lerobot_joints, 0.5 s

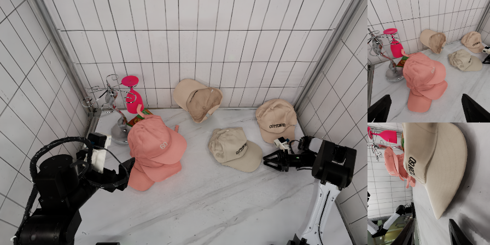R joints -26 145 100 -84 -67 -49, 391 -316 38, 16 94 -29, 6 -31 -95, 45. L joints 0 41 71 -53 20 8, 215 246 384, 86 -35 -38, -38 -93 0, 91. Camera -96 61 903, 64 0 -77, -1 -100 0
{"right_j1.pos": -25.8, "right_j2.pos": 145.3, "right_j3.pos": 99.6, "right_j4.pos": -84.0, "right_j5.pos": -66.8, "right_j6.pos": -48.6, "right_grip.pos": 48, "left_j1.pos": -0.1, "left_j2.pos": 40.7, "left_j3.pos": 70.9, "left_j4.pos": -53.5, "left_j5.pos": 19.9, "left_j6.pos": 8.0, "left_grip.pos": 99}

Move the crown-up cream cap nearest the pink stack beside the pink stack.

{"right_j1.pos": -26.2, "right_j2.pos": 146.4, "right_j3.pos": 99.6, "right_j4.pos": -85.9, "right_j5.pos": -67.3, "right_j6.pos": -49.0, "right_grip.pos": 49, "left_j1.pos": -0.1, "left_j2.pos": 40.7, "left_j3.pos": 70.9, "left_j4.pos": -53.5, "left_j5.pos": 19.9, "left_j6.pos": 8.0, "left_grip.pos": 98}
